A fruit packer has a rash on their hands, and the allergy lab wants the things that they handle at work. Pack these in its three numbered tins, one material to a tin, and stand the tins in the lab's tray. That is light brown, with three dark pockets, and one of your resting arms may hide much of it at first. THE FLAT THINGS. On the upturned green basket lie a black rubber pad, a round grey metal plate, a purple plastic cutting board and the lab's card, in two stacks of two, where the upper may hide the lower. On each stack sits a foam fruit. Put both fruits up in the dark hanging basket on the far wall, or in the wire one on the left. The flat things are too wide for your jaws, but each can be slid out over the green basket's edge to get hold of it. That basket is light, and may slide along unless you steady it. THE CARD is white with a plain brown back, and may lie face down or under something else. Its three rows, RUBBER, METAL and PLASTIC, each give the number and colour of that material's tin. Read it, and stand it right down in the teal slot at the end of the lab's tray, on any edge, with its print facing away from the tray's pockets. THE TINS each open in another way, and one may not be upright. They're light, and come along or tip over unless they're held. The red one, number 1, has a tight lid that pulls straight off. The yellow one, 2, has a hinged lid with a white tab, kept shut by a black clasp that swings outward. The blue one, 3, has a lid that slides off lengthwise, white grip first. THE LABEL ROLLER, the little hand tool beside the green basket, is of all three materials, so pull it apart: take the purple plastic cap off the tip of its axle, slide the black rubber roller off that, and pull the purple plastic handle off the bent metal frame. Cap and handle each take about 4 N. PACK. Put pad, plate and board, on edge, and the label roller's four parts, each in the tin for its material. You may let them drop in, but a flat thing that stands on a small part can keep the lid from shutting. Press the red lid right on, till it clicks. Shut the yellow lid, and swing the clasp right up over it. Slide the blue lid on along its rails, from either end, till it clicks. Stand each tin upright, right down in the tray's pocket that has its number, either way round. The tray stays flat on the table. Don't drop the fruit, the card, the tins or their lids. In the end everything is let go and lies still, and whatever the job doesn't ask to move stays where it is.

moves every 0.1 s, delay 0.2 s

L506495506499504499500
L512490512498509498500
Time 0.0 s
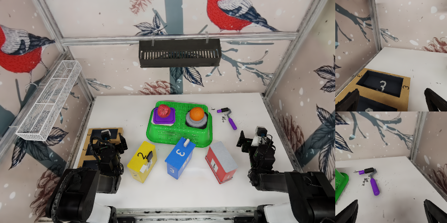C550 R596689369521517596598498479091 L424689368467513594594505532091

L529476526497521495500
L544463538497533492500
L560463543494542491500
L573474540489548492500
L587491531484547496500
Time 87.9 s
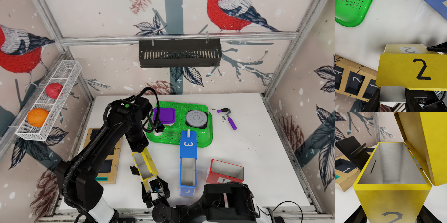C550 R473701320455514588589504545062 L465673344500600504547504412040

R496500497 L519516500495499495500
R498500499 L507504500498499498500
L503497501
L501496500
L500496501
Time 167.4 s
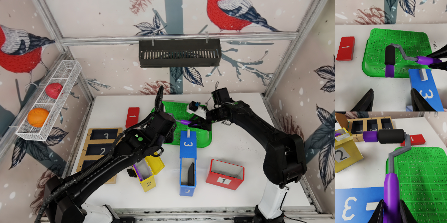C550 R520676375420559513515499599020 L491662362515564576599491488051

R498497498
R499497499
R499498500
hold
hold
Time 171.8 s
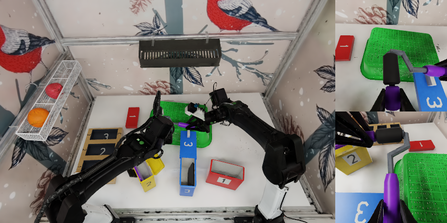C550 R516674370417555505507503600021 L490668364515561578599489490017

R506502510503504498490 L500505486495502501490
R506502510502504498490 L500505486495503502490
R506502509502504498490 L500505487496503502490
L499502494
R489499485496495502490 L497499503
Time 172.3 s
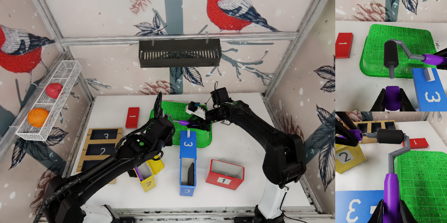C550 R520675376419558513514498599021 L491669361516564575599489488017

R487499481495493503490 L498498506
R488499482495493503490 L499497506
R493499485496495503490 L500497505
R496499490497496502490 L500497505
R499499494498498501490 L500497505
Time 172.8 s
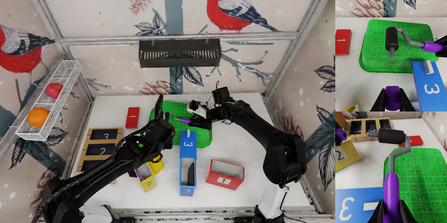C550 R519675376420558513515499599021 L491670359517565574599490487017

R499500496 L500498504
L499499503
L499500502
hold
hold
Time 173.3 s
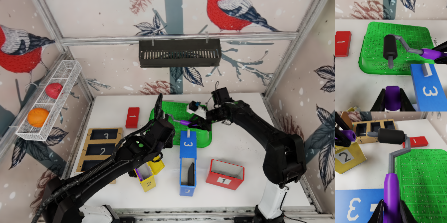C550 R519675374419558510513501599021 L491669360517564575599489487017

hold
hold
hold
hold
hold
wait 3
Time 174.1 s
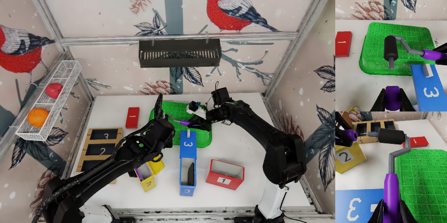C550 R519675374419558510513501599021 L491669360516564575599489488017

L494494491497503501490
L488488483495506501490
L471487469485509506490
L458484457478512509490
L450498445467509514490
L448518432457507519490
L457537427451503521490
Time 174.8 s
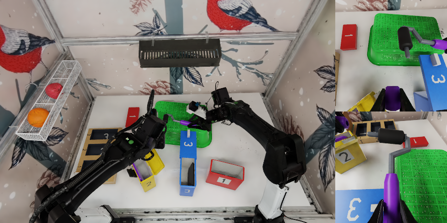C550 R519675374419558510513501599021 L479665354514576564599494486017

L464545428450499522490
L476539442459497517490
L483528455469495512490
L490511470482496505490
L495502480489497502490
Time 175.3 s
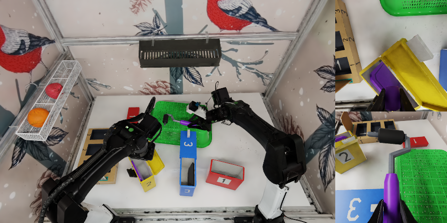C550 R519675374419558510513501599021 L467680335491598519598512485017

L496498485493498501490
L497498488495499500490
L498497489495499500490
L498497490496499500490
L498497492496499500490
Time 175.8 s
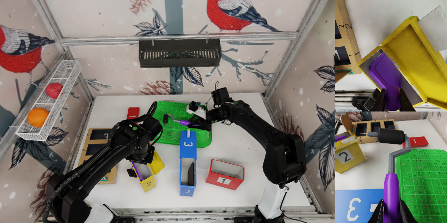C550 R519675374419558510513501599021 L466681333489599513598513486017

L499497495
L500497498
hold
hold
hold
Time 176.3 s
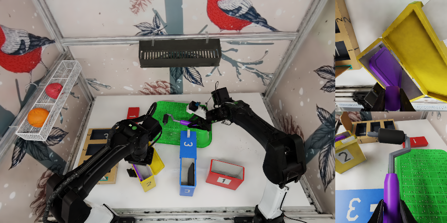C550 R519675374419558510513501599021 L466681330489599509598512487017

hold
L501505501
L501509501
L501513500
L500516500
L500513499
L501509500
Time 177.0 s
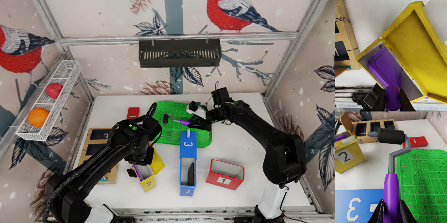C550 R519675374419558510513501599021 L466682330489599509598512487017

L501506501501500500514
L500505500501500500514
L500505499501501500512
L500505499
L500504499
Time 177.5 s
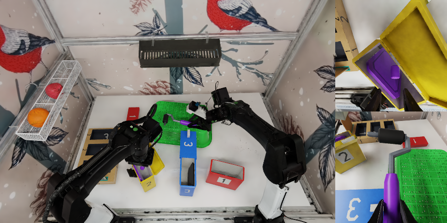C550 R519675374419558510513501599021 L466683331489599509598512487029

hold
hold
hold
L499491499
L499484499
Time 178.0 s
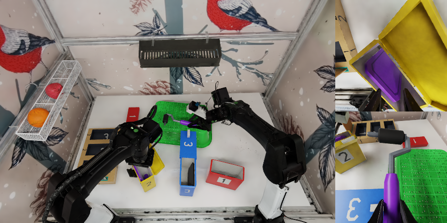C550 R519675374419558510513501599021 L466685331490599510599512487030

L499478499
L500474499
L499482498
L498491496
L498496496498500502500
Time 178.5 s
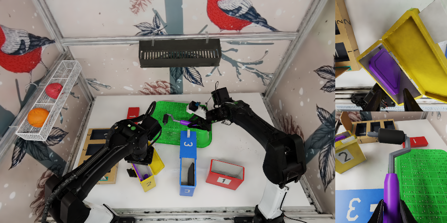C550 R519675374419558510513501599021 L466679331491599512599510488030

L499496498
L500496499
L500496500
L501497501
hold
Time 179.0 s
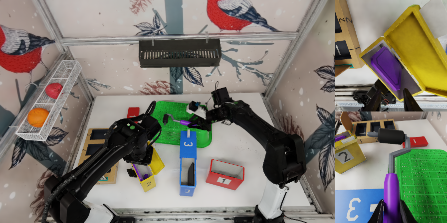C550 R519675374419558510513501599021 L466678330490599511599511487030

hold
L500502500
hold
hold
hold
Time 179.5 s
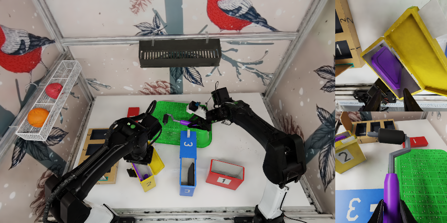C550 R519675374419558510513501599021 L466677330489599510598512487030

L502490502501500500500
L503480505502500499500
L512466520509500495505
L519458531514500492505
L529460547519500490512
L535465557522499488509
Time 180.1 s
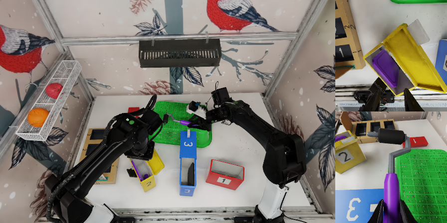C550 R519675374419558510513501599021 L469670334493598516599509488033

L540475565524499487514
L544480572526499485509
L541489570525500486505
L537495568523500487500
L527501554518500490500
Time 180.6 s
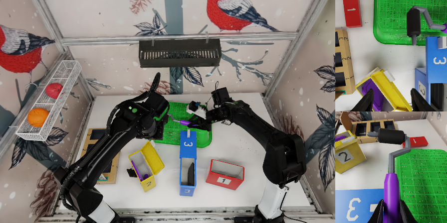C550 R519675374419558510513501599021 L483660356507591541599497490051

L519507541514501493500
L510507527509501496500
L505502519507501497500
L503498515506501498500
L502499512504501498500
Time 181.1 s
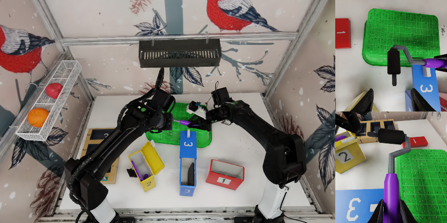C550 R519675374419558510513501599021 L490662367514584552599491489051

L501501510503501499500
L500501509503501499500
L501502507
L501502504
L502500502
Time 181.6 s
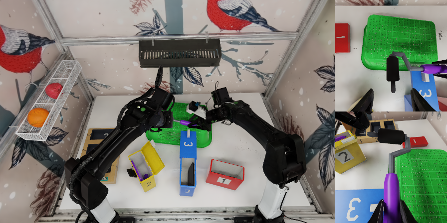C550 R519675374419558510513501599021 L491662370515582555599490489051

hold
hold
hold
hold
hold
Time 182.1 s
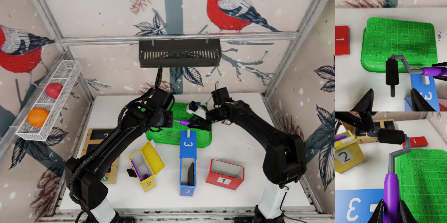C550 R519675374419558510513501599021 L491662371516581556599489488051

hold
L501506503
L502511507
L503517512
L505520515
L506518515500501499500
L507515515
L505507511
L504502507
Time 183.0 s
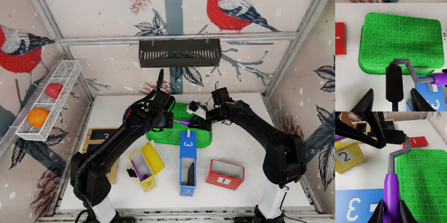C550 R519675374419558510513501599021 L492669375515583554599489489051

L503499503
L502499502
L502499501
hold
L501500501500501500460
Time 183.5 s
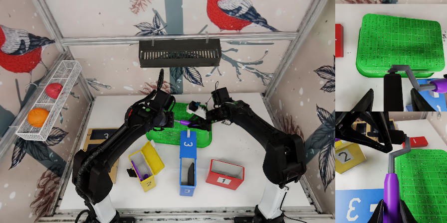C550 R519675374419558510513501599021 L493670377516582555599488488051

L501500501500501500460
L501500500500500500467
L500500501500500500477
L500500500500500500477
L500500501500500500477
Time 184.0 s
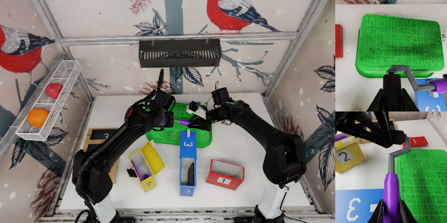C550 R519675374419558510513501599021 L493670377517582555598488487023

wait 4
L500499496
L499499492
L499499488
L498500484
L496498480
R499498500 L495497477
R500498501 L494497471
R501498502 L495497465
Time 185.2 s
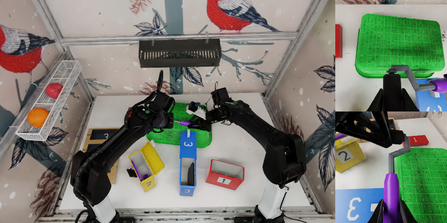C550 R519675373420559510513501599021 L493671376517581556598488487023

R501498503 L495498458
R503499506 L496500453496502501490
R504501508503503499490 L497502451495503501490
R506502511504504498490 L497504450493504502490
R507503514504505497490 L499507455491506502490
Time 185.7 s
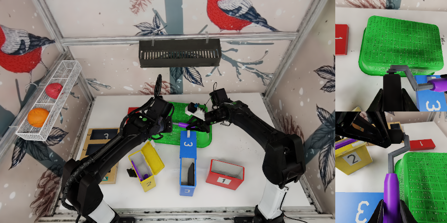C550 R516674370416555503507505600021 L490668370515576563599487493023

R510504516505506496490 L501510459489507503490
R511505518505507495490 L502512461488508503490
R511506518504507495490 L502513462488509503490
R511506518504508495490 L502513462488509503490
R511505518504507495490 L502513462488509503490
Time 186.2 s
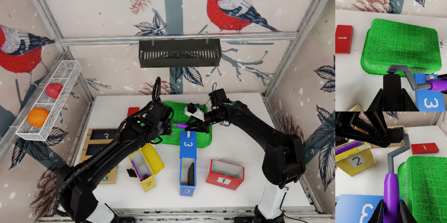C550 R515673369415553501504505600021 L489667369514574566599486495023

R511505518504507495490 L502513462487509503490
R511505518504507495490 L502513462487509503490
R511505518504507495490 L502512462487509503490
R511505518504507495490 L502512462487509503490
R511505517504507495490 L502512462487509503490
R511505518504507495490 L502513462487509503490
R511505518504507495490 L502512462487509503490
R511505518504507495490 L500500500500500500490
R511505517504507495490
R511505517504507495490 L500501498
R508506510501506496490 L499502494
R503505499497502497490 L496501493
